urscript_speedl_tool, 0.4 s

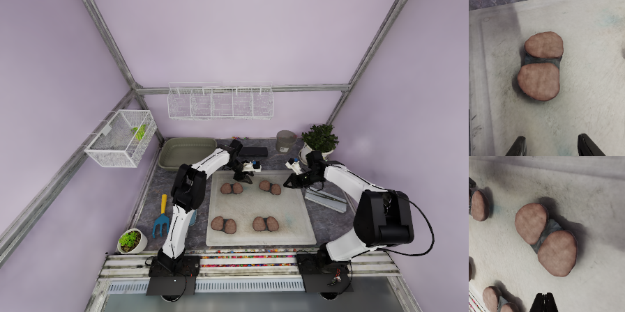R 259 696 379, -57 81 15, 81 52 26, 0. L 84 706 425, 67 71 -19, -24 -3 -97, 42. Camera 795, 0 77 63, 100 1 0

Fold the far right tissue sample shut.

speedl(in_tool([0.014, 0.019, 0.081, 0.00, 0.00, 0.00]), a=5) # right
rq_move(255) # right
speedl(in_tool([-0.042, -0.012, 0.106, 0.03, 0.00, -0.04]), a=5) # left
rq_move(193) # left
